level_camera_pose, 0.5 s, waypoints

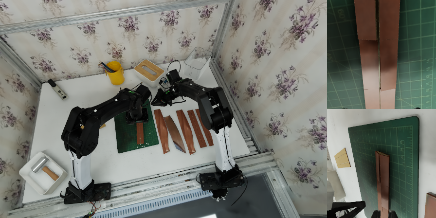R -65 807 506, -79 61 -8, 61 79 4, 7. L -141 829 407, 0 100 4, 100 0 9, 57. Camera 877, -1 86 51, 100 1 0
R484702376421561492561579504007 L465707352500600504600500509057

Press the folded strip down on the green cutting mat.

R471704377421561492561579504006 L440692352493597522597502523058
